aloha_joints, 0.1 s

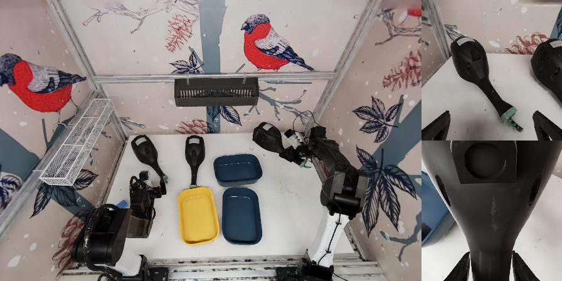R joints -14 122 101 -43 -37 -43, 513 -336 126, 49 48 -73, 63 -77 -9, 45. L joints -1 89 13 65 -6 0, 370 317 119, 97 9 -21, 9 -100 -1, 91. Camera -93 43 896, 67 0 -74, -1 -100 0
[-0.016, 1.558, 0.220, 1.142, -0.109, -0.007, 1.00, -0.245, 2.125, 1.757, -0.742, -0.641, -0.755, 0.49]

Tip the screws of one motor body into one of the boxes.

[-0.016, 1.558, 0.220, 1.142, -0.109, -0.007, 1.00, -0.156, 1.991, 1.676, -0.582, -0.428, -0.459, 0.00]
